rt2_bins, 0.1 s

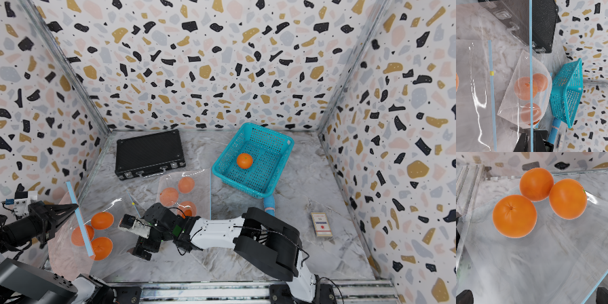R 165 230 95, 5 86 -51, 100 -8 -2, 94. L 206 385 220, 75 -45 -49, 31 -41 86, 3. Camera -57 -55 792, 64 -2 -77, -1 -100 2

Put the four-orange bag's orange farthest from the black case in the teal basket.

0 124 135 126 128 128 129 0 128 128 128 128 128 128 255
